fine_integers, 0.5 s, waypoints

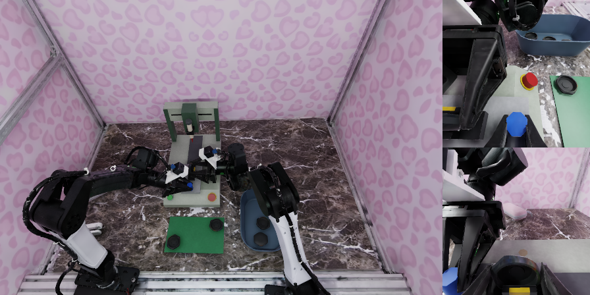R 383 81 110, -11 99 -5, 99 11 -2, 49. L 313 86 96, 11 -87 -48, -99 -12 0, 19. Camera -123 -116 898, 62 10 -78, 12 -99 -3
38324,8096,11049,-11767,-12825,-10915,4916,31289,8559,9579,16849,-14849,9908,1896

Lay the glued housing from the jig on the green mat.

38966,7339,17369,-11828,-12798,-10982,3852,31289,8559,9579,16847,-14853,9906,1332
